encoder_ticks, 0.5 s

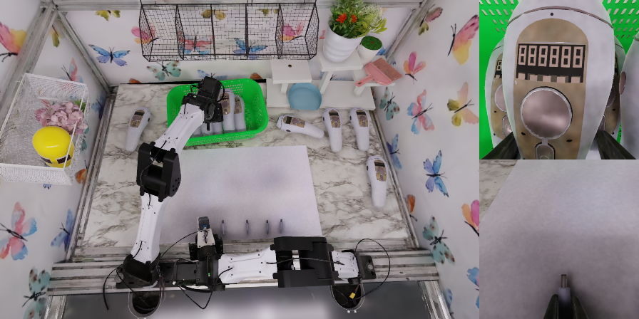R joints 91 127 80 -23 53 75, 126 142 21, 79 22 -58, 17 -98 -14, 9. L joints -21 141 127 -49 -13 -25, 554 134 73, 49 6 -87, 12 -99 -1, 69. Camera -39 40 894, 44 -3 -90, -3 -100 2
3081,3497,2957,1789,2646,2899,9,1814,3650,3492,1486,1895,1765,69

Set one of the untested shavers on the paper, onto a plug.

3081,3497,2957,1789,2646,2899,0,1822,3600,3528,1401,1886,1794,70
